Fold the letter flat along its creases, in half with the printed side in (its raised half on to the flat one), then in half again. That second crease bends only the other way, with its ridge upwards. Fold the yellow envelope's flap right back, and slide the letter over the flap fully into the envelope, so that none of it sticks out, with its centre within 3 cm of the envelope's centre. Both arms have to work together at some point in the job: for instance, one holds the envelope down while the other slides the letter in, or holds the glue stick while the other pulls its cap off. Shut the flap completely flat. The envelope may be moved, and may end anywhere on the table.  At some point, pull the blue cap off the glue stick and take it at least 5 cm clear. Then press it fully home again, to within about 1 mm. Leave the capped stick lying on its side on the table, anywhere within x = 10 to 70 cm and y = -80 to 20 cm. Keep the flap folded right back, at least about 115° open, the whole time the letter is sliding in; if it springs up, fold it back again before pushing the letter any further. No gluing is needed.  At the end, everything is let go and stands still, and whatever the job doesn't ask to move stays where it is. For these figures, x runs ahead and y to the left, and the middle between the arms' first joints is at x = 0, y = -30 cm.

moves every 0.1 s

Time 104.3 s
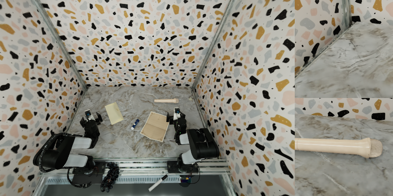C551 R558691374499524597600493503095 L391686361449518584586508550094

L513507496497505500500
L526514492493510499500
L536520489491513499500
L540516488490514498491
L541514489489515498491
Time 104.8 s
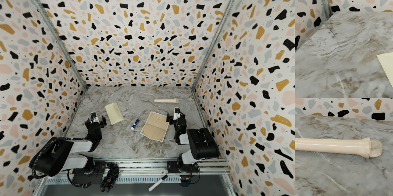C551 R558691374499524597600493503095 L401690359460524588592512538091

L536512489489513498495
L536513489488513498495
L539515490486513498495
L538511492487513498500
L540507494488513497500
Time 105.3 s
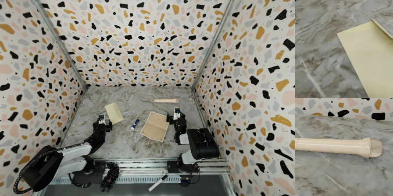C551 R558691374499524597600493503095 L418694355480538590598515515082

L541507493488513497500
L540507493489513498500
L541506492489513497491
L541507492488513497491
L540507492489513497495
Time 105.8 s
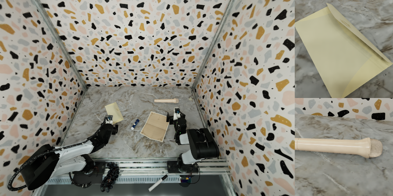C551 R558691374499524597600493503095 L432697352496550587599514496073

L542508492488513498495
L543509490488514498500
L542507491489514497500
L543506491489514496500
L542506491489513497500
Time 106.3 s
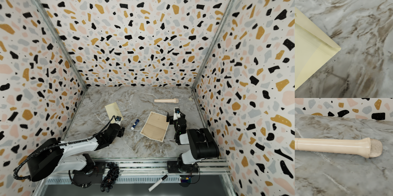C551 R558691374499524597600493503095 L449702348514563577596511474069

L541504492490513497500
L531502494493509497500
L525501496494508497491
L523500497494507497491
L523498498494507497495
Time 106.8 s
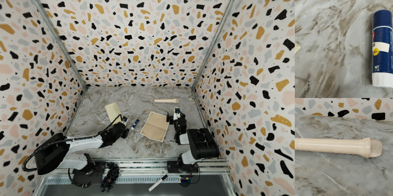C551 R558691374499524597600493503095 L459704346523570568592506462060

L522497498495507497500
L519498498496506498500
L516499498497505499500
L516498499497505499500
L515497500498505498500
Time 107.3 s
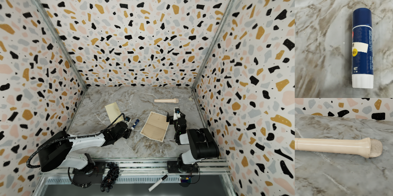C551 R558691374499524597600493503095 L464705345528573562590503457060

L516496500498505498500
L512496500499504499500
L510495501
L508494502
L507494502
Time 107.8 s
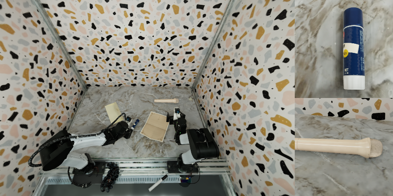C551 R558691374499524597600493503095 L466705344530574560589501454060

L507494502
L505495502
L503498501
hold
hold
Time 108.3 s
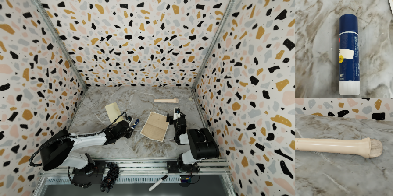C551 R558691374499524597600493503095 L468704345531574560588501453060

hold
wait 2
R491504496497500505500 L509506510500500499491
R483508492494499510500 L517513520500501499491
R479509490493499513500 L522516526500501499495
R474503489491500518493 L520515526502501498500
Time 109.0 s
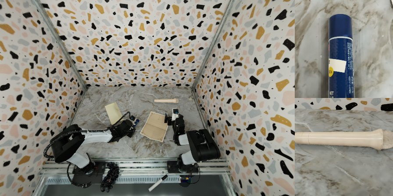C551 R553693372494529596600501506093 L472710348530576557587502451052

R470498489489501521493 L516512525503500496500
R464495489487501523492 L511511520504500496500
R464493491486502524500 L506512516503500496500
R465496491485502524494 L504505511503500496500
R466498490483502525500 L501502508502499497500
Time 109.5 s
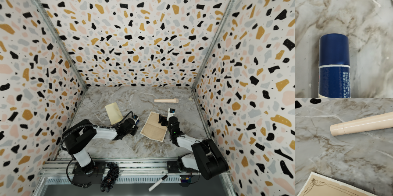C551 R538692367483539590596528506083 L476715354532574559587501451052

R465498490483502525494 L498502504501499499491
R463494491484502525495 L497502503501499500491
R462492490485502525494 L497502503501499500482
R461490490486502525500 L497502503500499500482
R461488491486502526494 L497502502500499500482
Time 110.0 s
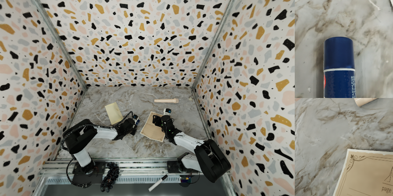C551 R523693363470550582584555497074 L477715355533574559587501451027

R460487491487501526495 L497502501500499500482
R460488492487501526493 L495488498500500500484
R460491491487500525500 L492473495500500500484
R469492494489500519500 L492471495500500500491
R468489494490500520500 L495458495501502499491
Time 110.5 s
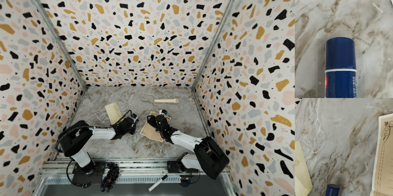C551 R510692359458552574566574486067 L475711354532574559587501451024

R465486494490500520500 L499456497500505499491
R469487495492499517500 L500463498500505500490
R469486496492499517493 L499468497500508499490
R472486497493499517493 L496476493500511500490
R470485497494499517500 L495480492499512500490
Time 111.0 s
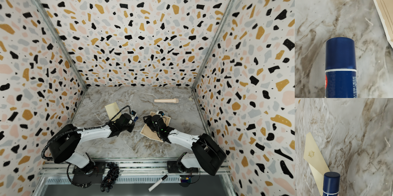C551 R500692356449553568552582475061 L473701354536574557584501446024

R475484499496499514500 L498481493500511499490
R477483500498499514495 L499482494501510499490
R479482501499499513495 L499483495501510499490
R479483500500499512500 L498482497501509498490
R480484500500498511500 L498481498501509497490
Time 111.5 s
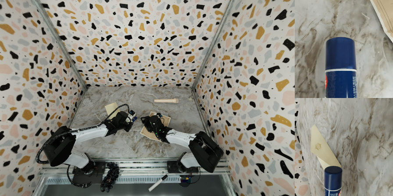C551 R495692354444551565542585469057 L470699354540576552578501438024

R481483501500498511500 L500481498502509497490
R481483501500499511500 L501480497502509497490
R481484501500498511500 L501479497502509497490
R483483501502498509500 L502480498502507497490
R487483503503498507500 L504481499503505497490
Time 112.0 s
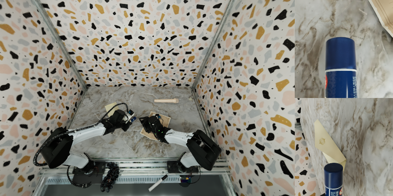C551 R491693353440550563536587465057 L468698354543576548574501432024

R489483503503499506500 L506482499503504496490
R490484503503498505500 L506482499503503496490
R490485503503498504500 L506482499503502496490
R490485503504498503500 L505482500503502496490
R492486503504499503500 L505484501503501496490
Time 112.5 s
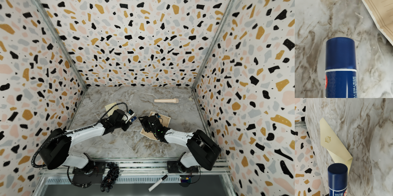C551 R489690354438547563533588467057 L469695353545575548572501431024

R495491502503499502500 L504490500502501498490
R498496501 L502497500
hold
hold
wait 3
R491503508500500499492
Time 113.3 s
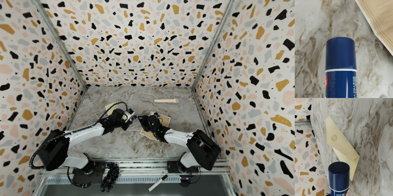C551 R488688354437545564532589469055 L470693354547573549572501431024

R483505515500500500492
R480506518
R483506515
R486503511
R488502510
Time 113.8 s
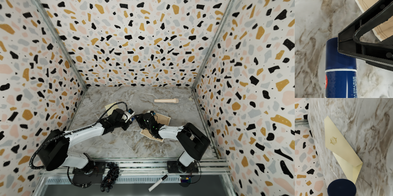C551 R481692360437546563533589468050 L470693354547573549572501431024

R491502508
R495502506
R497502504
R497503505
R496504506
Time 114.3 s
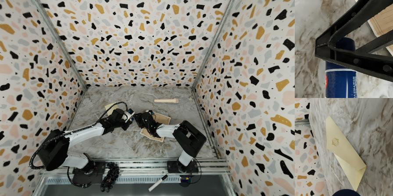C551 R478693362437545563532589469050 L470693354547573549572501431024

R495505506
R496504505
R498502503
hold
R501500501500501500491
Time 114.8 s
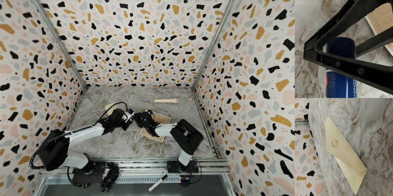C551 R477694363436545563532589469048 L470693354547573549572501431024

R501501501499501500491
R501501501499501500482
R501501501499501500482
R501502500499501500482
R501501500500501500483
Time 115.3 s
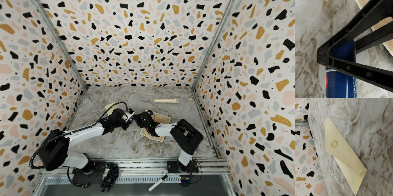C551 R477694364437545563533589469024 L470693354547573550572501431024

R501500500500500500484 L500502499
R501500500500500500484 L500502499
R501500500500500500491 L500502499
R501500500500500500491 L500502499
R501500500500500500491 L500502499
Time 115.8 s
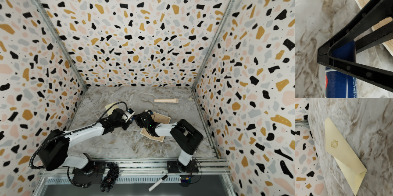C551 R477694364437545563533589469024 L470693354547573550572501431024

L500502499
hold
L499502499
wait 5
R503500502
R506501505
R508501507500501500490
R512501511500502500490
R514501514
R517501516 L499501498
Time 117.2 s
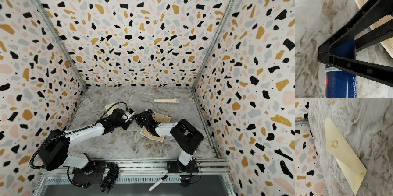C551 R477694364436545562533589469024 L470693354547573550573500431024

R525502524 L499502498
R531503530499501500490 L498502498
R530502530 L499502498
R527502529500495499490
R521501526500494499490 L501498501
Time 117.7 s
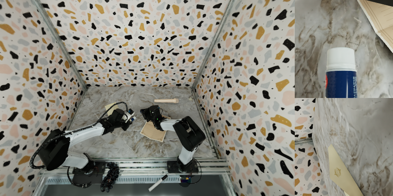C551 R492693378440544567529590467024 L470694353546574549572500431024

R510502514500494498490 L501497501
R501505503499494498490 L501497501
R487507487498494497490 L501497501
R479508479498495497490 L501497501
R476508475498496497490 L501497501
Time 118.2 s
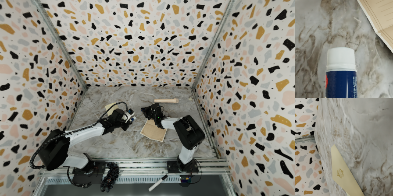C551 R491692378436543564530590469024 L470694353546574549572500431024

R480507477498499498490 L501497501
R491507484498501498490 L501497501
R496505488499502498490 L501497501
R496502490 L501498501
R495500489 L501498501
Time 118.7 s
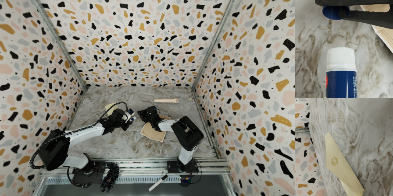C551 R485695373436545562532589468024 L470694353546574549572500431024

R495499489 L501498501
R496498490 L500498501
R496497491 L500498501
R495496491 L500498501
R497496492
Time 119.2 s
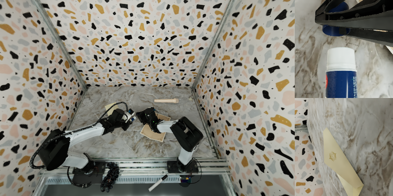C551 R482695370436546562533589468024 L470694354546574549572501431024

R499496494
R501496496
R502496497
R501496496
R501496496
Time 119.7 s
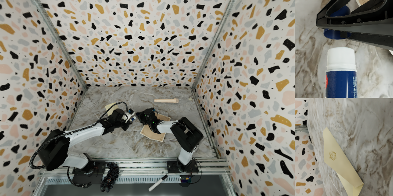C551 R482695369437546563533589468024 L470694354546574549572501431024

R501497497
R501499498
hold
hold
hold
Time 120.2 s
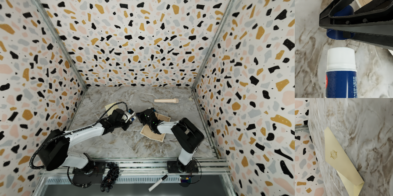C551 R483694369437545563532589468024 L470694354546574549572501431024

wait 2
R498499498500500500508
R497499496
R494499493
R493500492
R492501491
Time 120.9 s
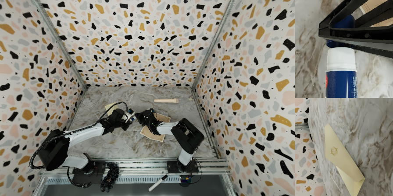C551 R481694367437545563533589469025 L470693354547574549572501431024

R491500491499500500500
R491500490
R493500493
R495500494500500501500
R494500493
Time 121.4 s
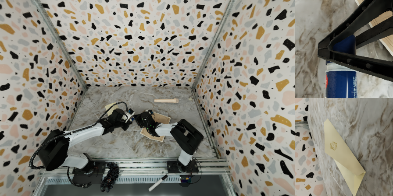C551 R478694364437545564533589469025 L470693354547573549572501431024

R493500492
R491500490499498500500
R490500490499497500500
R490499491499496500500
R491499491499495500500
